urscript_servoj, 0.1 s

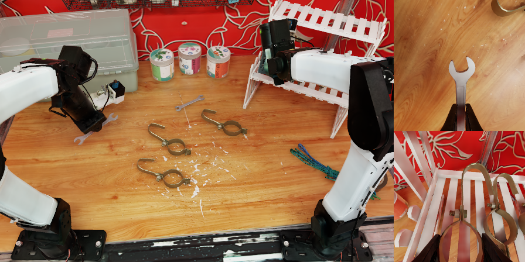R joints 19 96 68 -13 33 23, 461 -252 177, 77 -33 -55, -37 -93 3, 50. L joints -7 78 55 -49 2 42, 285 262 102, 29 -7 -95, -73 -66 -17, 10. Camera -254 -4 708, 65 -1 -76, 0 -100 1
servoj([0.3293, 1.6805, 1.1880, -0.2228, 0.5819, 0.4073]) # right
rq_move(115) # right
servoj([-0.1237, 1.3670, 0.9623, -0.8627, 0.0286, 0.7291]) # left
rq_move(226) # left

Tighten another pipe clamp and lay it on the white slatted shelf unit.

servoj([0.2957, 1.7691, 1.2261, -0.0926, 0.6287, 0.3734]) # right
rq_move(234) # right
servoj([-0.0268, 1.4872, 0.9846, -0.9507, 0.0214, 0.7109]) # left
rq_move(255) # left
